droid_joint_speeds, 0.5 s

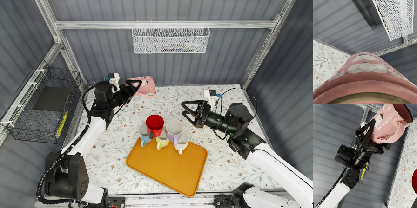R joints 28 61 51 9 -31 69, 273 -56 361, 49 87 -2, 28 -18 -94, 97. L joints -9 86 65 11 33 -58, 447 149 313, 74 -66 -15, -20 -42 88, 87. Camera -118 60 882, 63 -1 -78, -2 -100 -1

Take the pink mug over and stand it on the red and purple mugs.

[-0.01, 0.09, 0.02, 0.13, -0.08, 0.04, 0.00, -0.14, -0.17, -0.45, 0.65, 0.02, -0.52, 0.52]
